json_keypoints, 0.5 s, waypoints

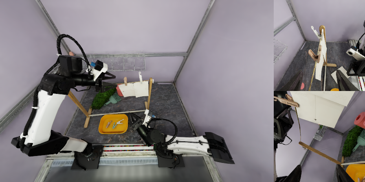R 165 -26 298, 77 61 19, 38 -20 -90, 61. L 278 61 479, 25 -91 -32, -97 -22 -13, 59. Camera -49 -63 792, 64 0 -77, -1 -100 0
{"right": {"points": [73.0, -99.7, 274.6, 149.3, -17.9, 334.0, 180.4, -34.0, 261.0]}, "left": {"points": [248.3, 170.5, 517.9, 239.8, 52.3, 474.0, 316.1, 69.4, 484.3]}}

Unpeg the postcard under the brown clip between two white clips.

{"right": {"points": [55.3, -86.9, 317.8, 142.7, -44.6, 399.4, 174.8, -45.0, 324.2]}, "left": {"points": [282.7, 154.4, 517.5, 257.4, 36.7, 479.0, 335.4, 41.8, 494.5]}}
